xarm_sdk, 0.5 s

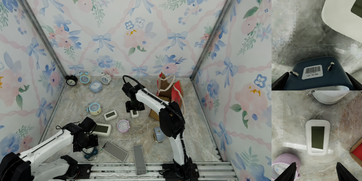R 349 -47 87, 10 2 -99, 18 -98 0, 71. L 129 236 30, 0 -2 -100, 26 -97 2, 91. Camera -115 -43 877, 63 -1 -78, -1 -100 1
right.set_servo_cartesian([348.6, -47.0, 87.0, 180.0, -5.9, 10.4])
right.set_gripper_position(653)
left.set_servo_cartesian([128.7, 236.1, 30.0, 179.1, 0.0, 14.9])
left.set_gripper_position(842)

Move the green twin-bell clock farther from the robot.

right.set_servo_cartesian([350.9, -47.3, 77.5, 180.0, -5.9, 10.4])
right.set_gripper_position(656)
left.set_servo_cartesian([127.6, 236.7, 28.7, 179.2, 0.1, 14.9])
left.set_gripper_position(669)
